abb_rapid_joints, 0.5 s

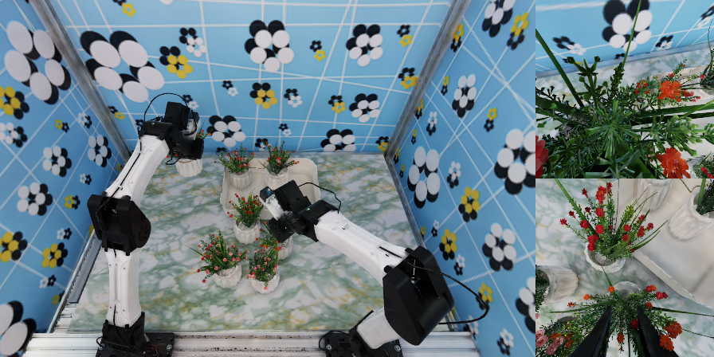R joints 36 86 63 -34 -3 -5, 305 -76 145, 40 34 -85, 66 -75 1, 33. L joints -11 128 133 -61 0 -1, 548 197 215, 54 -11 -83, -19 -98 1, 11. Camera -121 -57 882, 64 1 -77, 1 -100 -1
T_ROB_R: MoveAbsJ [36.2,86.3,62.6,-34.3,-2.5,-4.8], vmax, fine, tool0;
T_ROB_R: g_MoveTo 32.6;
T_ROB_L: MoveAbsJ [-10.9,127.9,132.9,-60.5,0.5,-0.8], vmax, fine, tool0;
T_ROB_L: g_MoveTo 11.3;

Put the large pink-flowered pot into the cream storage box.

T_ROB_R: MoveAbsJ [48.8,75.0,44.6,-26.9,0.3,0.3], vmax, fine, tool0;
T_ROB_R: g_MoveTo 33.2;
T_ROB_L: MoveAbsJ [-26.9,130.7,141.0,-58.5,-0.2,-0.8], vmax, fine, tool0;
T_ROB_L: g_MoveTo 0.0;
